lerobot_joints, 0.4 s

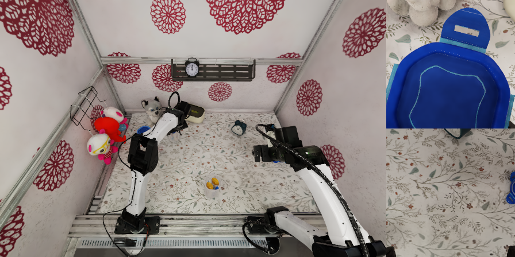R joints 8 60 69 -67 2 4, 248 -269 261, 57 4 -82, 8 -100 0, 92. L joints -24 127 113 -56 -23 -48, 492 163 134, 45 24 -86, 47 -88 0, 81. Camera -130 53 879, 64 0 -77, 0 -100 0
{"right_j1.pos": 8.1, "right_j2.pos": 59.9, "right_j3.pos": 69.1, "right_j4.pos": -67.4, "right_j5.pos": 2.2, "right_j6.pos": 4.2, "right_grip.pos": 99, "left_j1.pos": -23.8, "left_j2.pos": 127.0, "left_j3.pos": 112.6, "left_j4.pos": -56.3, "left_j5.pos": -22.9, "left_j6.pos": -48.0, "left_grip.pos": 87}

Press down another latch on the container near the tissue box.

{"right_j1.pos": 8.1, "right_j2.pos": 59.9, "right_j3.pos": 69.1, "right_j4.pos": -67.4, "right_j5.pos": 2.2, "right_j6.pos": 4.2, "right_grip.pos": 100, "left_j1.pos": -23.8, "left_j2.pos": 127.1, "left_j3.pos": 112.2, "left_j4.pos": -55.9, "left_j5.pos": -22.4, "left_j6.pos": -47.7, "left_grip.pos": 100}
